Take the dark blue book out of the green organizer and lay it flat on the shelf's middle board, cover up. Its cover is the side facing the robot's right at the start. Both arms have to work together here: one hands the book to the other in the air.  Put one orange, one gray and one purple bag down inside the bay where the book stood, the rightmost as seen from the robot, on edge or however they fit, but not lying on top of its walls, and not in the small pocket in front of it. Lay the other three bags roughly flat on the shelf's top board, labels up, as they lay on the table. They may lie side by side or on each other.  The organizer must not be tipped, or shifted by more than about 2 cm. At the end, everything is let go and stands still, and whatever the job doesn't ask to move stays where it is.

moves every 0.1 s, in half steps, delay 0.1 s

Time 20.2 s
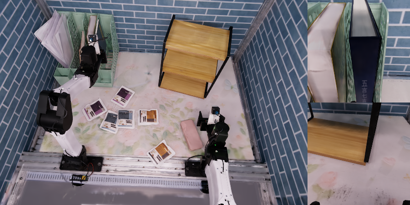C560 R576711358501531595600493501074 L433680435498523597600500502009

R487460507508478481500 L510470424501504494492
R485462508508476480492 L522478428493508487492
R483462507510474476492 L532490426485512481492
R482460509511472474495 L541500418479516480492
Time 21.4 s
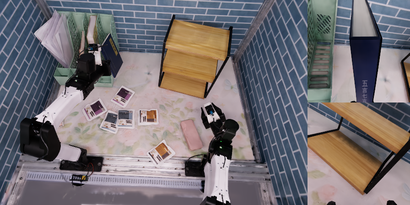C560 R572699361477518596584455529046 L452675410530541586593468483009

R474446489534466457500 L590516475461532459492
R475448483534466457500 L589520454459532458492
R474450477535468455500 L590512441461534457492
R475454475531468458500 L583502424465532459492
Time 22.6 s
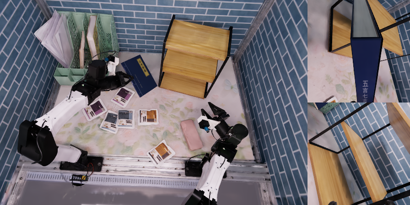C560 R566686354452503587540412525045 L483680383575543550559422480009

R477470488523480469500 L566480426478520464492
R476470490524480467500 L571478433477520461492
R479474493519482472500 L565476446482516466492
R477474497522482471500 L573478459481516463492
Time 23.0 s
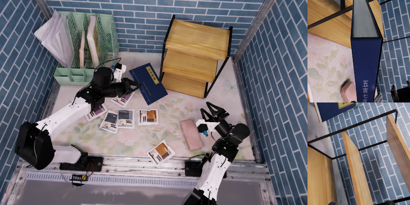C560 R563682353445501583525405518045 L493680373585535539544412484009

R474474498522480471500 L582482473477516461492
R476478499520482474500 L574488484480516465492
R475476500520482474500 L575494494479516466492
R474478502521484473500 L578488502479516466492
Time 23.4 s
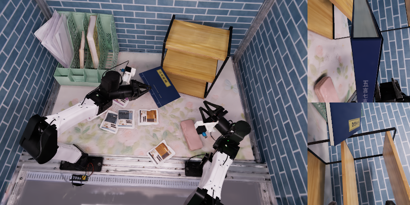C560 R560679353438501578511401510045 L505680371592525531529405491009

R475478505520484474500 L582482507482516466492
R485484503515490481500 L576472510485514468492
R492494503506494489500 L563456513492512469492
R497498501 L551448511497510471492
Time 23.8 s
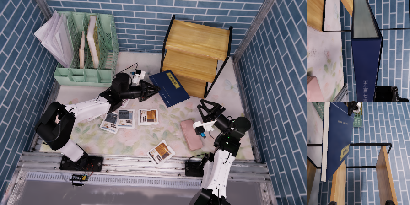C560 R557676354433501575500400501045 L516683373595518525518402501009

L543452509498510474492
L537464503497510480492
L533472502497510485492
L530476500498508487492
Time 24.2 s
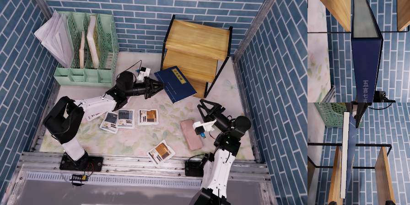C560 R557676354433502574499400501045 L521680376597509523509400502009

L528476499498508487492
L526478498497508489492
L527480501497508489492
L522482498497508492492
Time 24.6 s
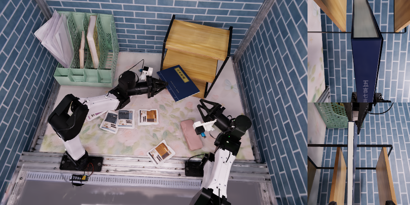C560 R557676354432502574499400502045 L524679377598506521505400504009

L516482495499506493492
L511484492500506496492
L511484492502506496492
L511486492502506496492
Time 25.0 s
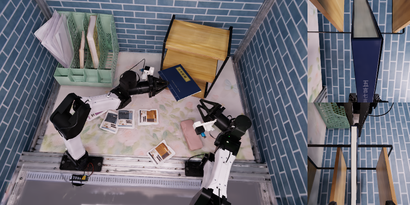C560 R557676354432502574499400502045 L525679377598505521504400504009

L510486494502506496492
L508488493
L505494496
hold
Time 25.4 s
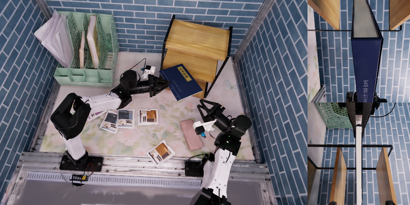C560 R557676354432502574499400502045 L526677376598503518502400503009

hold
hold
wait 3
R483498520
R469498538502498501500
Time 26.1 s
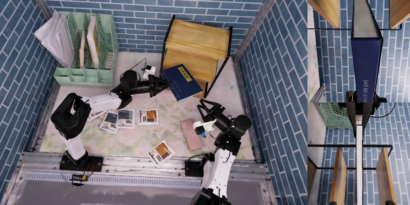C560 R556676354431502572499400502045 L526677376598503518502400503009

R474498541
R487496545503508499500
R494490542505514498500
R489486539508512497500
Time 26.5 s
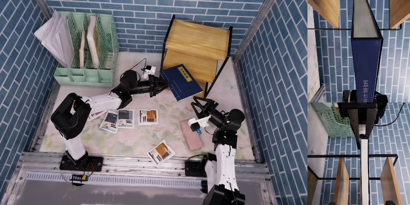C560 R549677359427503569500400505045 L526677376598503518502400503009

R496490529505512498500
R501492528505512498500
R501490523505510498500
R497490523505508498500
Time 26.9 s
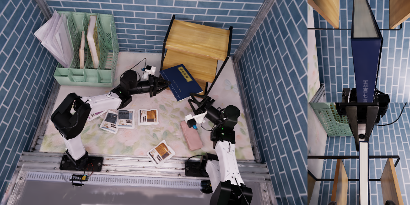C560 R547677363428504569499400504045 L526677376598503518502400503009

R498490521505508498500
R498490521507508499500
R499490520507508499500
R500490518507508499500
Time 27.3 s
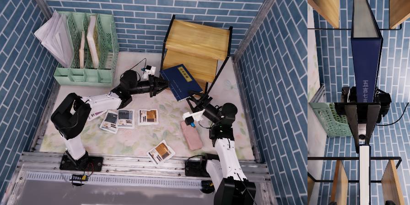C560 R545677365428504569499400505045 L526677376598503518502400503009

R502488513507508499500
R507488508507508499500
R508488506504508500500
R508490506504506500500
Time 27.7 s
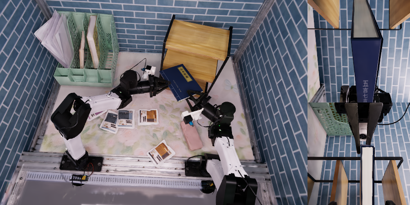C560 R544677366429504570499400504045 L526677376598503518502400503009

R506492505504506500460
R505494503504504500460
R504496502502504501477
R504498502500502500492
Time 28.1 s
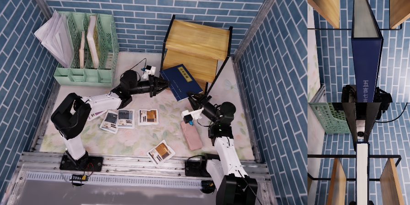C560 R545677367430503571499400503009 L526677376598503518502400503009

R504498502500502500492
R502498501500502500492
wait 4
L500500500497500501528
L500502500497500501528
L500502500497500501521
R497496496 L498510499
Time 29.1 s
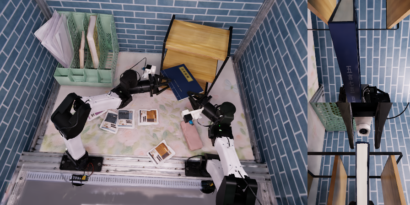C560 R546677367432504573499400504009 L526676376598501518501400502035

R496496495 L498512499
R496494495 L498512499
R496494495 L470512502
R496496495 L439512504
R495496497 L426512499
R496496498 L417508515503504504500
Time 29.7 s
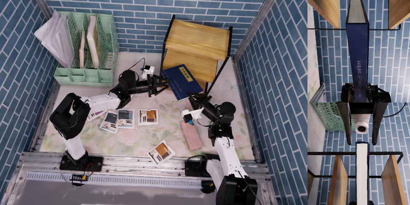C560 R545677367431504573499400505009 L520678378598504519503400505035

R498496499 L424504528507510504500
L435510529508514506500
R514498512503516499492 L445534501510526515500
R527498526502532501492 L459554471516538522500
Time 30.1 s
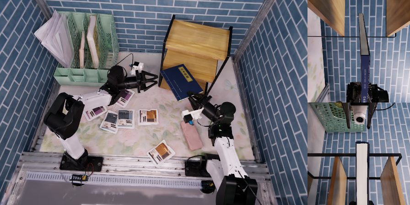C560 R545677367431503572499400503009 L509679384598505518504400502035

R535500541500544500492 L473570440518546525500
R534502552500552500492 L479576424520548526500
R532506546498544499492 L486560432515538519500
R527504564500544500492 L491548423513536518495
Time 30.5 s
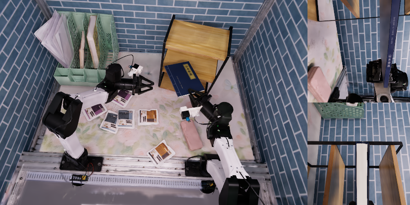C560 R547677372443504582499400504009 L505689376599516499516402492035

R523498582500546500492 L495540414514534516495
R515488592504546500492 L496536405516534517500
R515484596507546499492 L498528395517536516500
R523478593512548499492 L497528390514536516500
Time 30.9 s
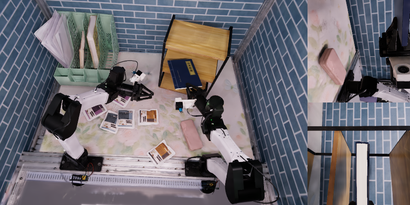C560 R546681384457509590498400510009 L505695366596525488523404483031

R522468595513548500492 L493532388513536518500
R522468566513538500492 L491524414507528513500
R519474562507536499492 L486524416509526514500
R518480566502536501492 L485526413510526515500
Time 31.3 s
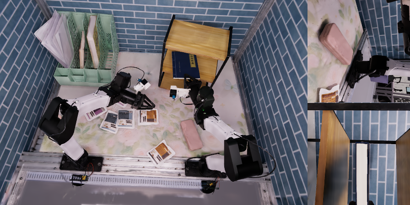C560 R547680396473509596498400509009 L506699353591533475527407474031

R511490578496536500492 L483526403511528517500
R510510571489534499492 L481532395512532520500
R513528561481534497492 L472540397513532523500
R516536547480530496492 L469542409510528523500
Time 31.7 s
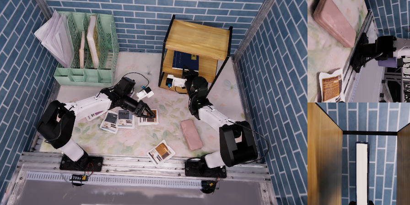C560 R545679408486511598499401511009 L505701340584542465529412463031

R515542528484522496492 L467550413510530523500
R517548511488516498492 L464558413512532524500
R514544503490510497492 L465558421511530522500
R510534498492508498492 L466566423509530521500
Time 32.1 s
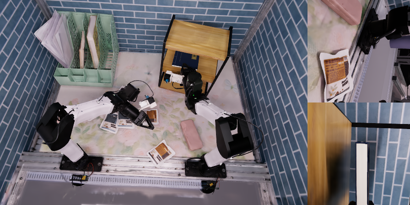C560 R546683412492517598499401517009 L503707329573552456530418452031

R509526496492506498492 L467574426509530523500
R509522496492506498492 L470578428509530523500
R507524495485506499514 L472592438502526526500
R509524496480506499514 L471604451495520531500
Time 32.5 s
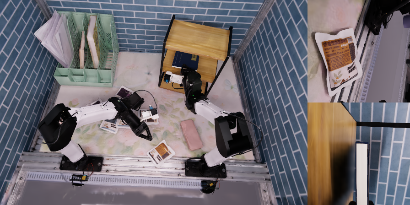C560 R546685412493520598499402520010 L501716319562560450528423442031

R508518497481506497512 L475586466492514528500
R507518495477506497506 L476576476488508523500
R509522491468506497506 L478566482486506522500
R510524489463506497508 L479560484485504519500
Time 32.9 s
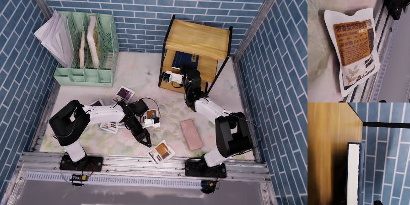C560 R546686413493527596499404527027 L500727317553565446534425444031

R509524487459504497505 L481552485485504519500
R513528462466504496500 L484536487488504514500
R512530439475504496500 L488530489489502512500
R512528412481504497500 L495522479490502511500
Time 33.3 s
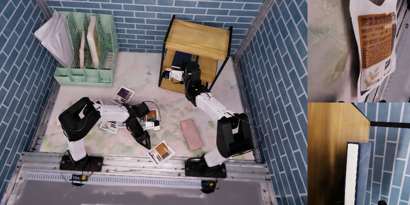C560 R546684411494538592499407538031 L499734316549566443539425447031

R513526398484502496500 L503516468491502509500
R512518396484504501500 L510510460492500507500
R515514397483506507500 L512510456491496509500
R516526418478508507500 L503512463493494510500
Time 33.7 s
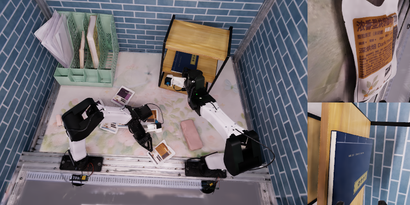C560 R546678397491536593502407536031 L502735313548566442538425446031

R515538429474510516500 L500512457493478510500
R515548438467510524500 L502508449493466510500
R512548434463510532500 L508508441493454510500
R509540430464510538500 L522506446494448508500
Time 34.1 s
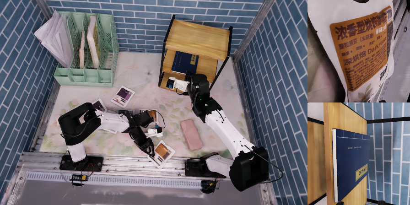C560 R547676389489539591514410541031 L503736304552565446545424452031

R507532431464508542500 L538506461495440506500
R504526432465508545500 L551498475496436503500
R503520434467506546500 L556498484496434503500
R505518435467508546500 L557498489497432501500
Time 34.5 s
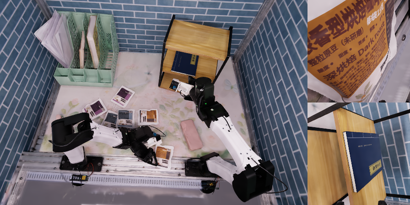C560 R547675380482544588535420548031 L510737295562566459556425465031

R503518434467506546500 L557500498497432501500
R503518434467506546500 L559500504497432501500
R502524449472504533500 L540506514497448501500
R500530466475504518500 L523510521498464504500
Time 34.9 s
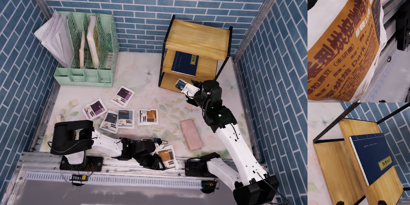C560 R548672372474546585553433552031 L518736290571566475563425481031

R500536479478502507500 L491494527500478500500
R501538485481502501500 L467482528500486500500
R502536488484500501500 L456454524501490489500
R504534488485500499500 L452432522501494480500
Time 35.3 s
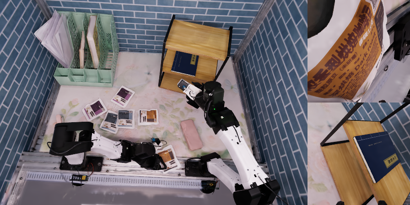C560 R547672371473548583556438554031 L517733293574564481562423486031

R503530490488500498500 L462442516503496481500
R503524495490500497500 L469450516505510487500
R504516497 L472456515509524491500
R503510499 L475466523513538498500
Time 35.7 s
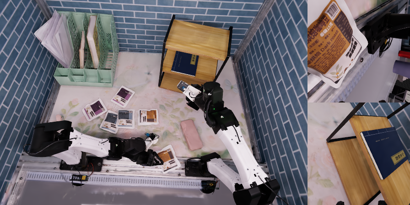C560 R547675370472552581556440558031 L514721296582555482553417484031

R503504499 L481470519515550501500
L491476525516556504500
L493486526515562506500
L494506529514564512500
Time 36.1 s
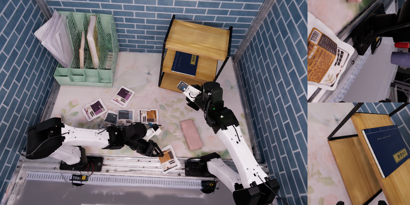C560 R548676370473553580556441558031 L516713305579554472545417467031

L492518528513564514500
L489520521511566513500
L485518519510566512500
L481518515508564511500
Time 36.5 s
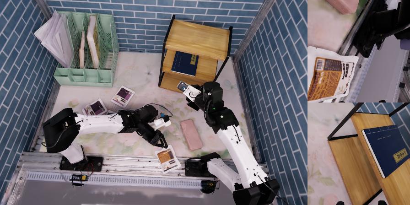C560 R548676370473553580556441558031 L520713314567561458538423448031

L477516510506564510500
L469518508503560511500
L466516505501556512500
L462514500497546510500
